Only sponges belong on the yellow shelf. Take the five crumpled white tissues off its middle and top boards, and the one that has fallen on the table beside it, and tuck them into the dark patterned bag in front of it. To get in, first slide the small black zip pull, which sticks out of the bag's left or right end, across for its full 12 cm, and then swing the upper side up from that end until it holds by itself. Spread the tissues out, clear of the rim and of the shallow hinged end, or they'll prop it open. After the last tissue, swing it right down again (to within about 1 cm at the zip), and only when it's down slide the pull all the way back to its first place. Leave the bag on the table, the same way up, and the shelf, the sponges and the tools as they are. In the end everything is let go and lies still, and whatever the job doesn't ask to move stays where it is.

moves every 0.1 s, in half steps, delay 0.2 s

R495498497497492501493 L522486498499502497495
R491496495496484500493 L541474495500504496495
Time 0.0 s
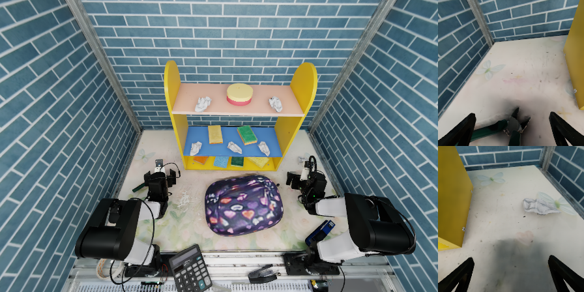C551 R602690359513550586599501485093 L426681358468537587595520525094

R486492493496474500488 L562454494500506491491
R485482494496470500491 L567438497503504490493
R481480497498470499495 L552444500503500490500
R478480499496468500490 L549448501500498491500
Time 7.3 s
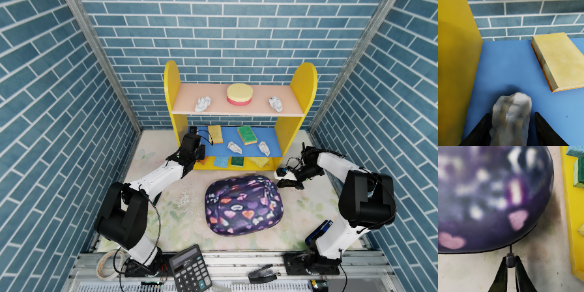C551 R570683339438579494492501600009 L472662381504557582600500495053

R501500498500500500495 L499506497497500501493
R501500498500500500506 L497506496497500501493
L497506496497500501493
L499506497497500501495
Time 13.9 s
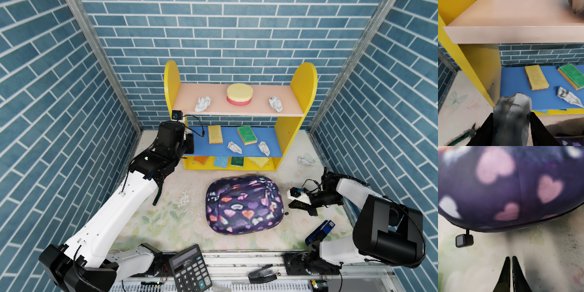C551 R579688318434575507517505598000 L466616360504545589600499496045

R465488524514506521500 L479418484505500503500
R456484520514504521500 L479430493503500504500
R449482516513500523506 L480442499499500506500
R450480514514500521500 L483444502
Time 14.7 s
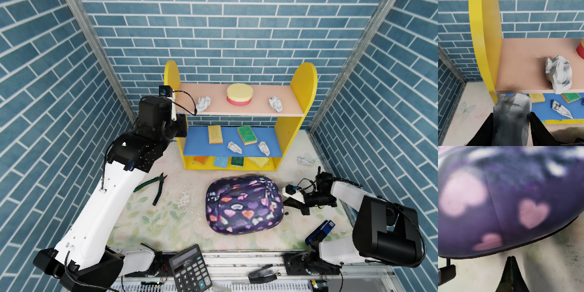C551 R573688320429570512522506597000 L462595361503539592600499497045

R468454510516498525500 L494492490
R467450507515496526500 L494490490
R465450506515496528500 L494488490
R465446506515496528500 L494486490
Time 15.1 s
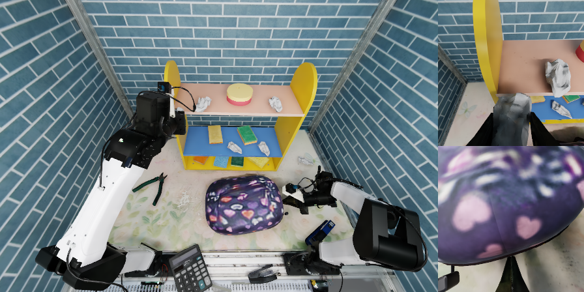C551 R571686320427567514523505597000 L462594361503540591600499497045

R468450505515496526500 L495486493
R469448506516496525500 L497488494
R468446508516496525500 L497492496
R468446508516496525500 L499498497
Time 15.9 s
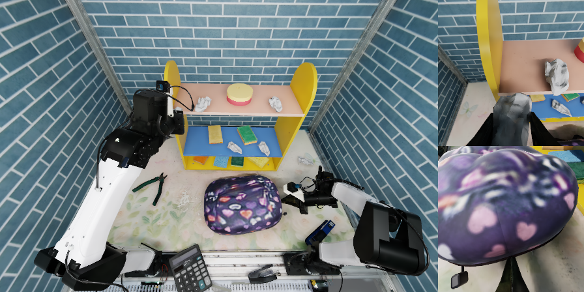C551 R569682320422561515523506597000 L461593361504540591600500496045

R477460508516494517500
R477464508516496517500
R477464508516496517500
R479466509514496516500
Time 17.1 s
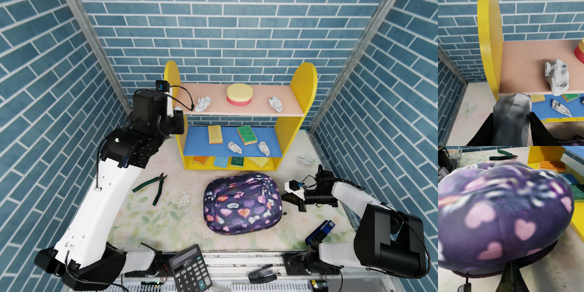C551 R565677321417553517521501598000 L461592360504540592600500496045

R503504499
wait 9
R488500501500506504500
R475494500503512511500
R460484499505516516500
R449468502508516520500
R442436512508510520500
R437412516504506518500
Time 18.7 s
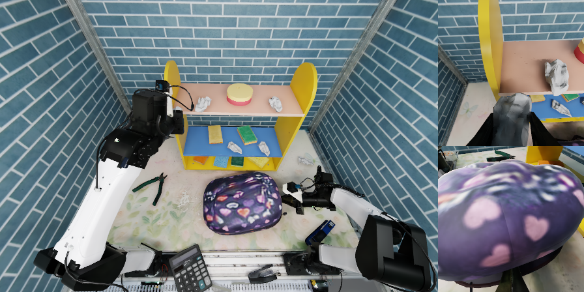C551 R561676319417551522526501596000 L461592360504540592600500496045

R434394517502504517500
R433384519503504515500
R432380521504508514500
R431386523503512511500
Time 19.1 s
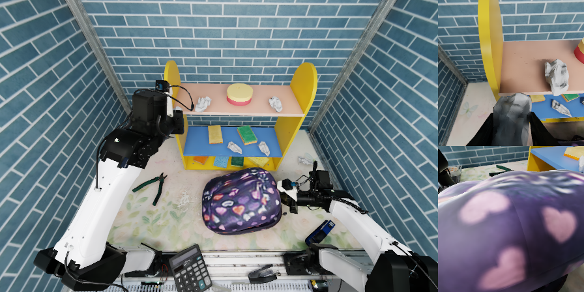C551 R551664319414546522526502597000 L461592360504540592600500496045

R428392525503514511500
R425394530506516510500
R419396534508518511500
R413396536512520511500
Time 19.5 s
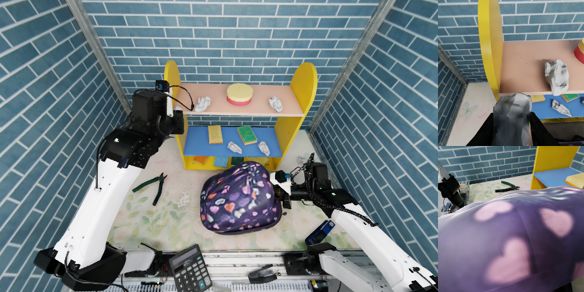C551 R538650317412543520525505597000 L461592360504540592600500496045

R407400539513522514500
R402404543513522514500
R406412545515524515500
R409414547518524517500
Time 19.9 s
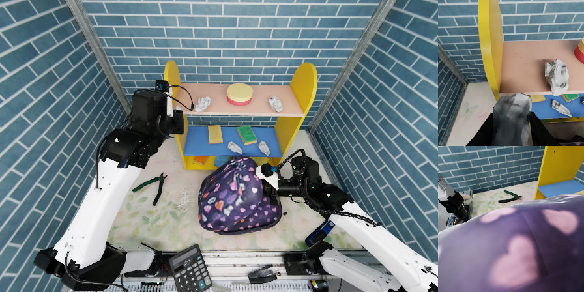C551 R523640317412543521526507596000 L461592360504540592600500496045

R425420544520522517500
R423422543519520519500
R416422539521518520500
R418422536520516522500
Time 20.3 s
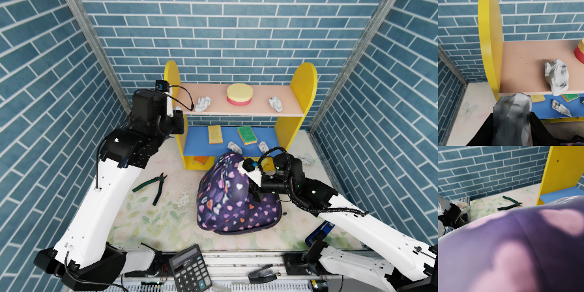C551 R511636319414544525531506595000 L461592360504540592600500496045

R414424534522516523500
R412422533521516525500
R427426531521514525500
R431430531519514524500
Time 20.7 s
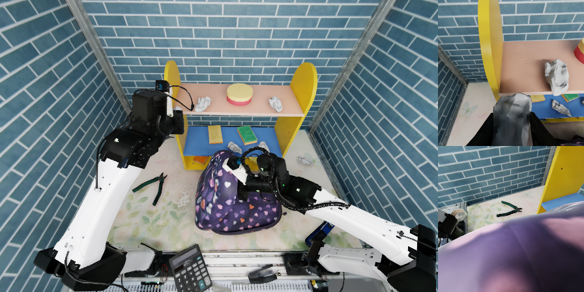C551 R496634319414543528534505594000 L461592360504540592600500496045

R438432531519514524500
R447430526518512525500
R451432524518510525500
R456436524516510525500
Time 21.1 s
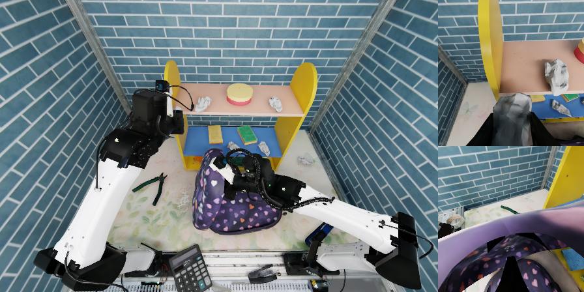C551 R489633320414542531536504593000 L461592360504540592600500496045

R454436523517510523500
R457438520517508523500
R466442521516508522500
R469444520516508522500
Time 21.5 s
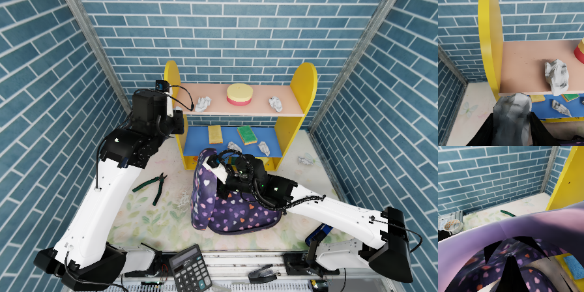C551 R485632321414540533537503593000 L461592360504540592600500496045

R467446519514508521500
R466446518514508521500
R466448518515508519500
R471448516513506518500
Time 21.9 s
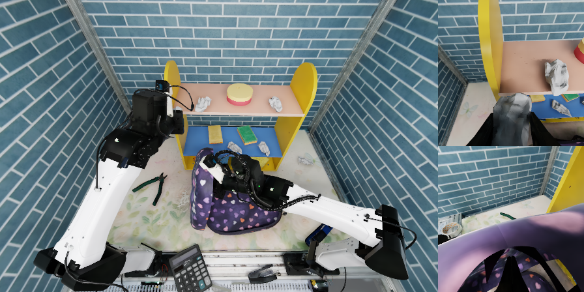C551 R482632321414538534538503593000 L461592360504540592600500496045

R477450517513506518500
R483448516513506518500
R485448515513506518500
R485448515513506518500
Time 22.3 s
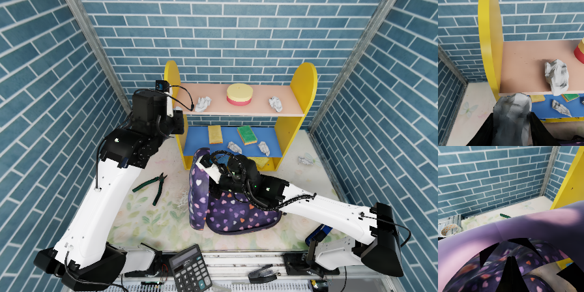C551 R480632322414538534538502592000 L461592360504540592600500496045

R484448514513506518500
R485450512512504520500
R487452511511504517500
R491462509508502515500
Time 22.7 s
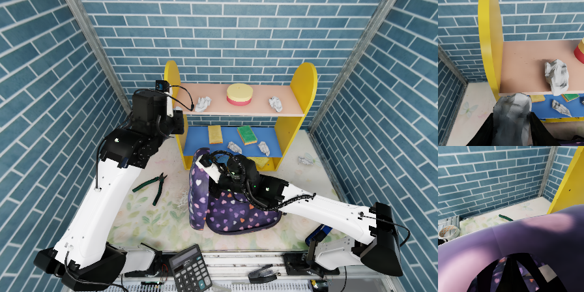C551 R479630322414536537540501592000 L461592360504540592600500496045

R494470503506500510500
R496484503503500506500
R498494499
hold
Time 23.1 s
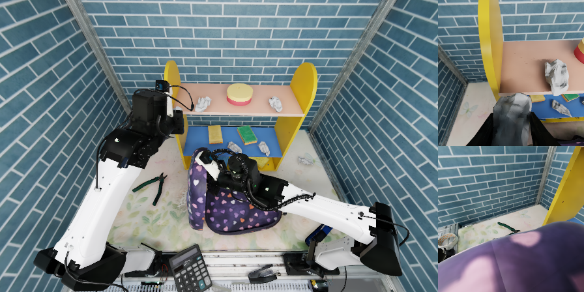C551 R478625324412529539541500591000 L461592360504540592600500496045

hold
R501506498
R501506498
R501506498
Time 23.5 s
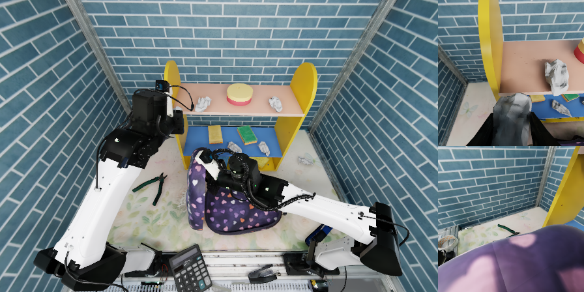C551 R478625323412528539540500591000 L461592360504540592600500496045

R501506498
R502506501
R502506501
R502506501
R502504501
R502504501
R502504501
R502504501
R502504501
R525508500498500499514
R549512501499500497506
R577518500497500496509 L522504493499498502500
R596508503499500497505 L543508487497496501500
R581498500502498501506 L546510486495496502500
R575504499501496498526 L554520483490492502500
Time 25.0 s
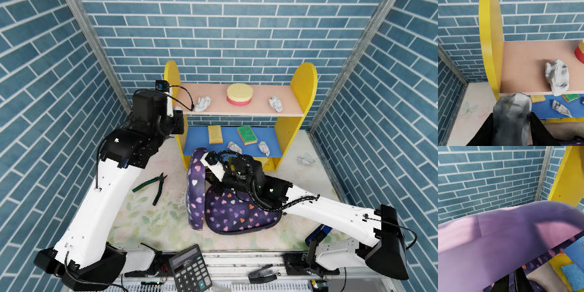C551 R487629325414531540542501591012 L464592360504539592600500495045

R575520499499496493526 L559534483485488503500
R586532505497498489514 L572546479481486506500
R564522498498496492500 L549544485483486507500
R563522497498496492528 L539546482483484507500
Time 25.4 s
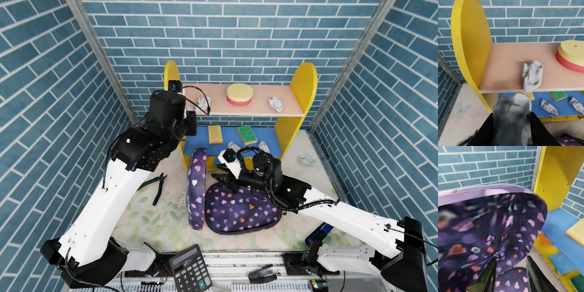C551 R499630327415532541544502590038 L476591356506540591600498494045

R566528499497496489528 L541546479483482507500
R584540508496498486515 L558546472483484507500
R564532502497496489500 L546546477484486509500
R563532497495494488515 L539558478483484511500
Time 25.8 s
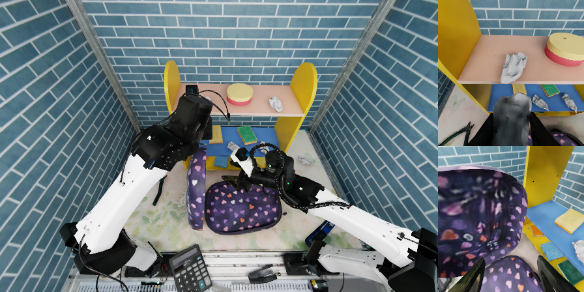C551 R510632330417536543547502588066 L486593353504544590600496498045

R565536496493494487515 L539560473483484511500
R580542502492496485508 L553560469483484511500
R563536497495496488500 L541554474485488512500
R558538492493492487500 L533564472485486515500
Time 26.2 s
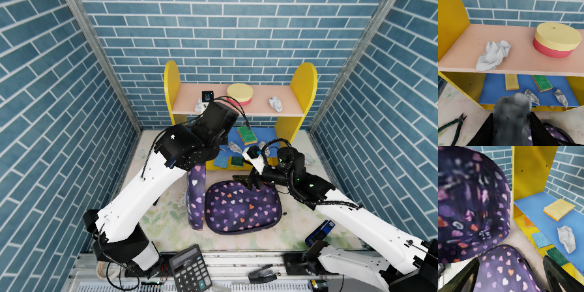C551 R523636335421541545550501587080 L498598349502549587600495501045

R563542493493492487500 L527572467485484515500
R578544498491494486500 L536576462485484515500
R558536492492494489500 L529564470488488514500
R554536488491492491500 L519574472487488516500
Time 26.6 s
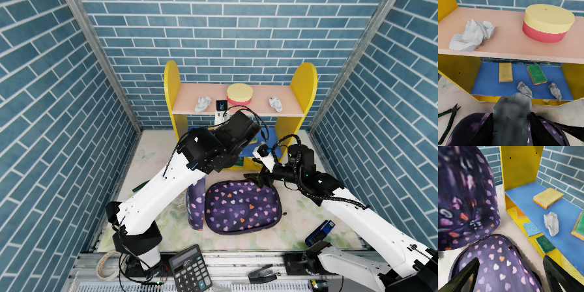C551 R532639338424546546552500586080 L505604345499553585600494505045

R559538491491492491500 L512580468487488516500
R573542498490494488500 L515592463487488516500
R555536495491492491500 L512584468488492519500
R549536492490490490500 L507590470490492519500
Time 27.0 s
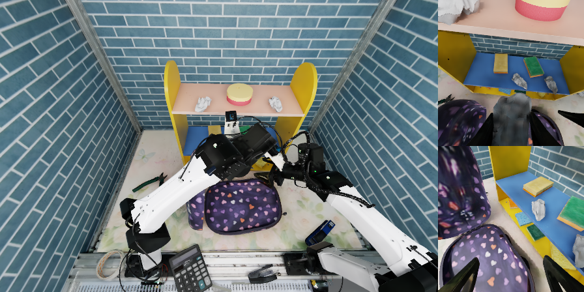C551 R544643340427551547554500584080 L511612341497557582599493508045

R554530497490490490500 L503592470491490518500
R570528505490494490500 L504604463491492518500
R550522499492492494500 L499572468496494512500
R546526495489490494500 L494566469498494508500
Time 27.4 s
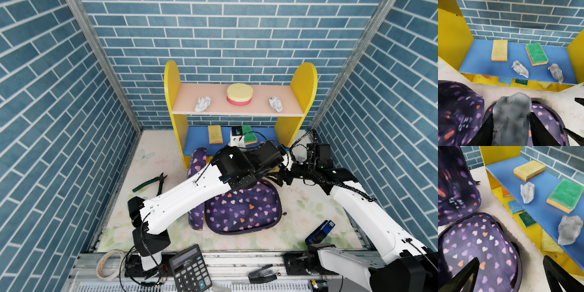C551 R554648344432557546556500583080 L514625337493562578599498510045

R549526497489490494500 L487562468497492505500
R565528505489494492500 L487574461496494507500
R547524498491494495500 L487560468498494508500
R543524496488492496500 L486566467495496509500
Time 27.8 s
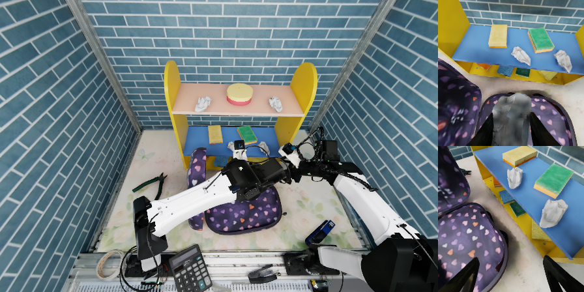C551 R565653347436562545557499582080 L516636333492564576599498513045

R548526498488492496500 L484570467496496507500
R565530510488496493500 L481586458493496510500
R546526499488496496500 L483566464494498511500
R542526497487494495500 L482566466494498508500
